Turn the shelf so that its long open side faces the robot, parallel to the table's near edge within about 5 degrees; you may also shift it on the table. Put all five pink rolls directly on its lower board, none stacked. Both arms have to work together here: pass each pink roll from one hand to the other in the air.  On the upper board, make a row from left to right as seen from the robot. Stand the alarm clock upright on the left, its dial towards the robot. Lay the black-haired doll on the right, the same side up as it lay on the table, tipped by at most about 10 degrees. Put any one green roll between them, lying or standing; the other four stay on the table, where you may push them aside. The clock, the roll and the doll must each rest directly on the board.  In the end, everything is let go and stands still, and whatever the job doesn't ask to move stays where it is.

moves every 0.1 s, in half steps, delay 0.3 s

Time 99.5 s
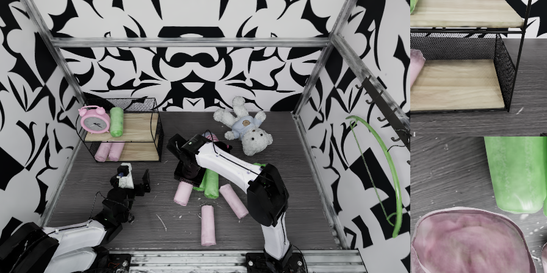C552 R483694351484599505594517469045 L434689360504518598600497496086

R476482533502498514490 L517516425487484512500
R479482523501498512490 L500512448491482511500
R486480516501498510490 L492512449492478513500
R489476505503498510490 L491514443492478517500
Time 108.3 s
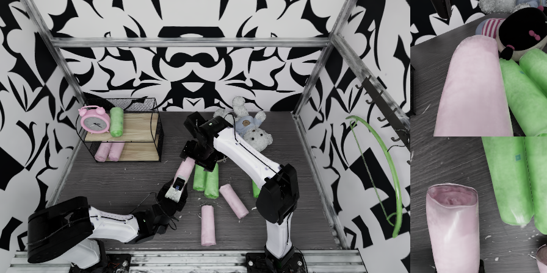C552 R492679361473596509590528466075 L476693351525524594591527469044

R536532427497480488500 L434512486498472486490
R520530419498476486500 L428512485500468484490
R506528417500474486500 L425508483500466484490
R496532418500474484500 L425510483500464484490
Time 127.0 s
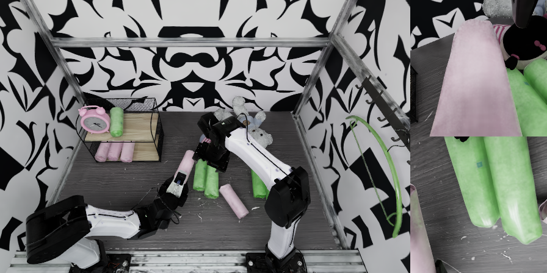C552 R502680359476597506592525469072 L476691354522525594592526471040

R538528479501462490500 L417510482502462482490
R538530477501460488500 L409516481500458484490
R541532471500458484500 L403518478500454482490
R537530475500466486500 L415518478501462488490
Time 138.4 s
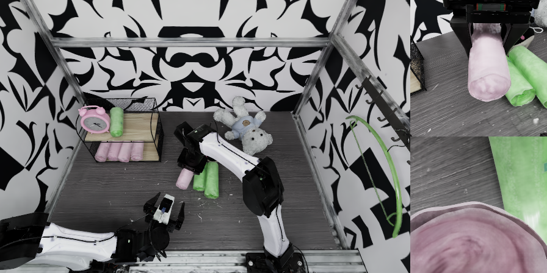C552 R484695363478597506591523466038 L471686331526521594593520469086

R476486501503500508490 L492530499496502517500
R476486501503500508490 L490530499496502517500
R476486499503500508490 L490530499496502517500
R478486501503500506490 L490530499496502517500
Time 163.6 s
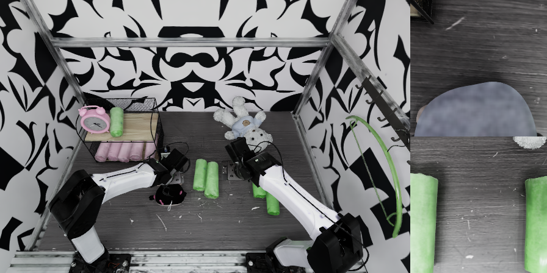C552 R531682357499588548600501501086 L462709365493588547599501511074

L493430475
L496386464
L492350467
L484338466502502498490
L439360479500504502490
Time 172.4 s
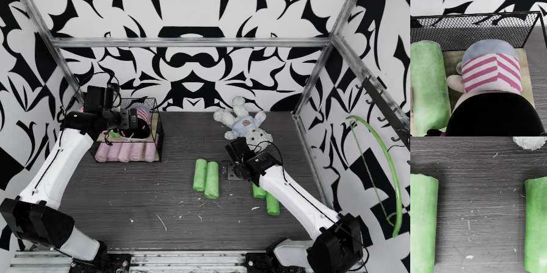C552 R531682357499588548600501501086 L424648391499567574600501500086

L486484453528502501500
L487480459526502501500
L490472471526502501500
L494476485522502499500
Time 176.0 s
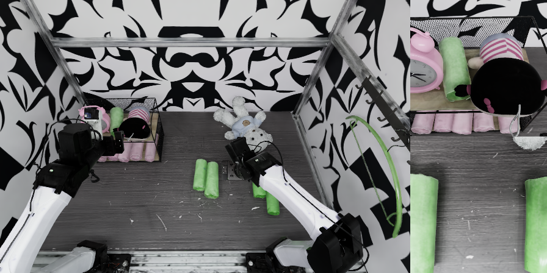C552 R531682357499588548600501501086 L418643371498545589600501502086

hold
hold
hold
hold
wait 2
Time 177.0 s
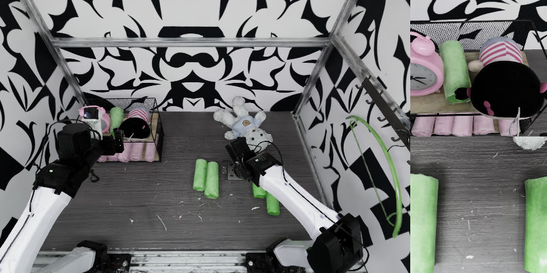C552 R531682357499588548600501501086 L418642371498544590600501502086

hold
hold
hold
hold
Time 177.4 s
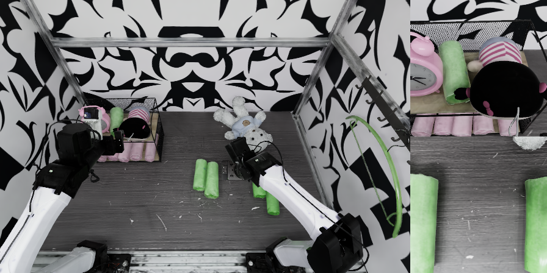C552 R531682357499588548600501501086 L418642371498543590600501501086

done
